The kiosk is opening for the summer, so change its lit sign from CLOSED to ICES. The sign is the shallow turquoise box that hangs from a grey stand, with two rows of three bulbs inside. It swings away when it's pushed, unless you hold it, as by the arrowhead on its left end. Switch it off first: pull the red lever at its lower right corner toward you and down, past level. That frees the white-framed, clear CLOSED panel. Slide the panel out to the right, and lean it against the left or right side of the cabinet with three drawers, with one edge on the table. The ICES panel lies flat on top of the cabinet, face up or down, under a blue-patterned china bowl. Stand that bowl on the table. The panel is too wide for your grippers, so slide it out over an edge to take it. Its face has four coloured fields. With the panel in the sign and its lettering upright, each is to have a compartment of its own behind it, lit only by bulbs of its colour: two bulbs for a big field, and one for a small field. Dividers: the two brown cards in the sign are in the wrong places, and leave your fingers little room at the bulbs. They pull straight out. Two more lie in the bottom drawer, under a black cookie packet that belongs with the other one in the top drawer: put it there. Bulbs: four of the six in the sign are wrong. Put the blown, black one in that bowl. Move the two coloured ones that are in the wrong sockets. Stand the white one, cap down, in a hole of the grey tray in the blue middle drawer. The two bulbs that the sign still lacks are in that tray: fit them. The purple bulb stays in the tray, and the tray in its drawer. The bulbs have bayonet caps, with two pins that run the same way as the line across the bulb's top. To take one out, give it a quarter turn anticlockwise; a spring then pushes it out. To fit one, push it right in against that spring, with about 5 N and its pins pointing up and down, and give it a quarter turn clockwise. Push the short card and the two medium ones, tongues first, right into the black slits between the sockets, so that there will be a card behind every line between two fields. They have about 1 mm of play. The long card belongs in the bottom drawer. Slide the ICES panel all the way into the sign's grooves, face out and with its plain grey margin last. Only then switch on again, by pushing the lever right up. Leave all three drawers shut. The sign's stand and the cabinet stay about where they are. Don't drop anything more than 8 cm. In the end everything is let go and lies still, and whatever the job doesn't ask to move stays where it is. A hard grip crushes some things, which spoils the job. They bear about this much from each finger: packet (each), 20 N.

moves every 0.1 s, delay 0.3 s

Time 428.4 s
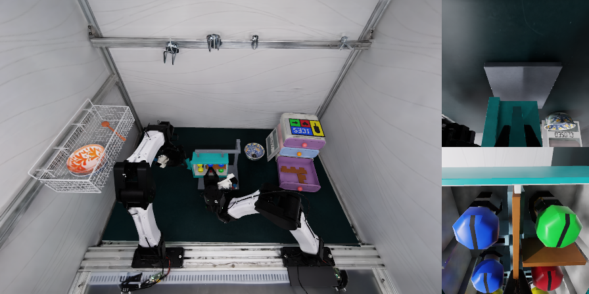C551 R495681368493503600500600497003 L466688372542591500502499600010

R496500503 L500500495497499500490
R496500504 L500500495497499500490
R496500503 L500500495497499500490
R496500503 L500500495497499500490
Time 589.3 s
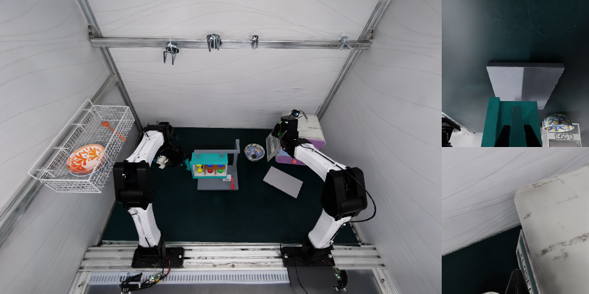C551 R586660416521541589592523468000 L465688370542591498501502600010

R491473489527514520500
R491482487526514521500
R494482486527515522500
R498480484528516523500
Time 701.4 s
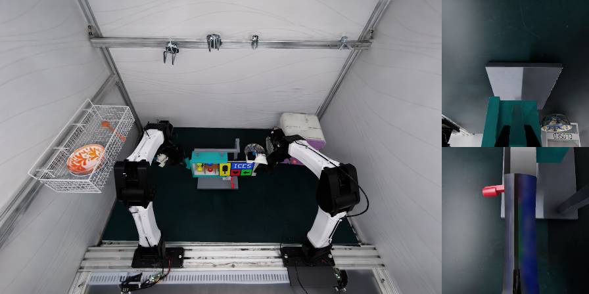C551 R547689364443582499498500600004 L465687372541591499501501600010

R493503498500501500497
R488502498500501501497
R485502498501501502497
R483503499
R482503499501500503497
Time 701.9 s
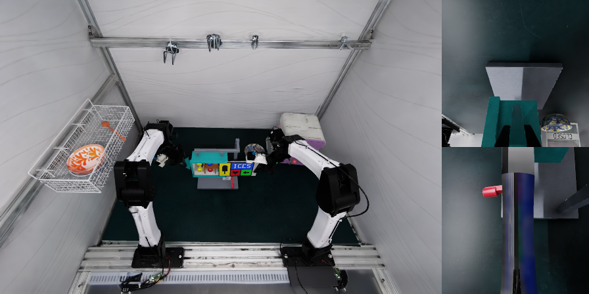C551 R547688364444583499499501600004 L465687372541591499501501600010

R482503500501500503497
R482503501501500504497
R483504501501499504497
R484504501501499504497
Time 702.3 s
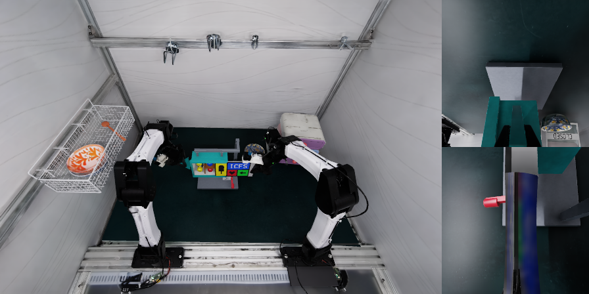C551 R542688363444583499500501600004 L465687372541591499501501600010

R484504501501499504497
R484504501500499504497
R484504502500499505497
R484504502500498505497
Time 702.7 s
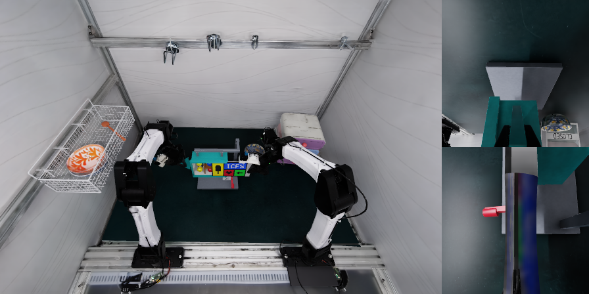C551 R539688363444583500501500600004 L465687372541591499501501600010

R486504503501498505497
R487504503501498505497
R489504503501498505497
R490504503500497505497
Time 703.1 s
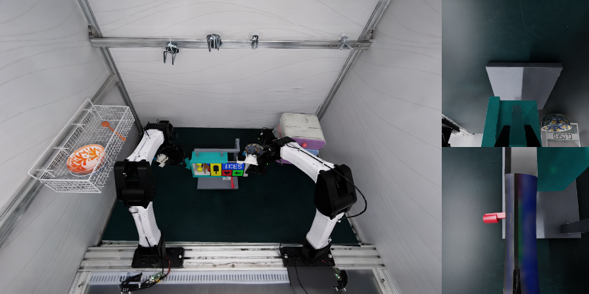C551 R536688363445583501501500600004 L465687372541591499501501600010

R490504503501497505497
R490504503501497505497
R491504503500498505497
R494503502500498504497
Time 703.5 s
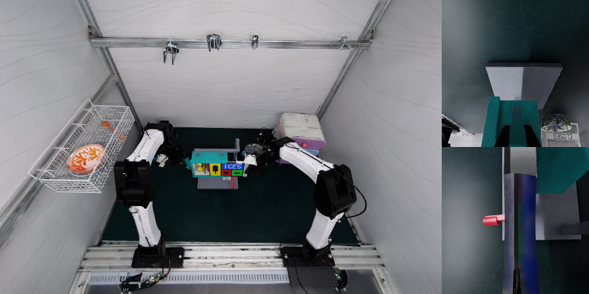C551 R536688363444583501502500600004 L465687372541591499501501600010

R497502501
hold
hold
hold
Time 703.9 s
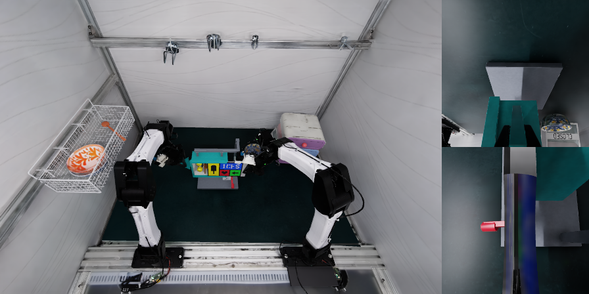C551 R534689363442581500500500600004 L465687372541591499501501600010

R499500500500499501523
R499500500500499501523
R500501497500498500517
R503505490498497497500
R504506490498497496500
R505506490498497496500
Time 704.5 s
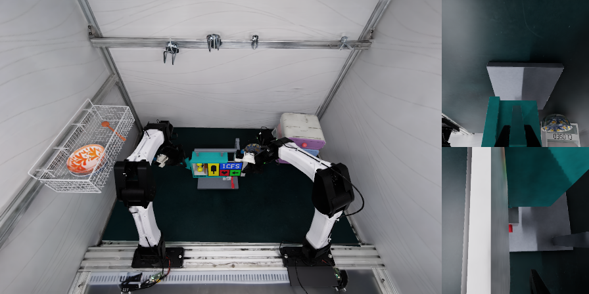C551 R532688366439579503502497600025 L465687372541591498501502600010

R505506490498498496500
R505505490497498496500
R510504492500499498500
R515501495503500501500
R512499497503500502500
